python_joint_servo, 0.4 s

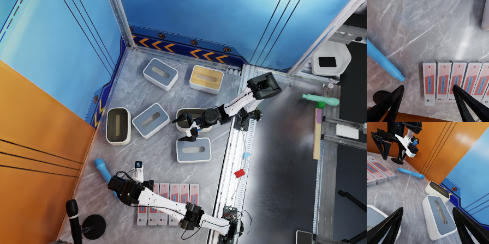R joints 35 82 23 52 5 -29, 338 -91 174, 87 48 -10, 46 -73 50, 93. L joints -11 137 143 -91 8 70, 458 198 139, 6 -14 -99, -98 -17 -4, 93. Camera 250 190 1299, 6 -28 -96, -98 -20 0
right.servo_j([0.613, 1.425, 0.409, 0.901, 0.095, -0.510])
right.gripper.move(0.093)
left.servo_j([-0.184, 2.399, 2.495, -1.582, 0.143, 1.213])
left.gripper.move(0.093)

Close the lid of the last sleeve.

finish()
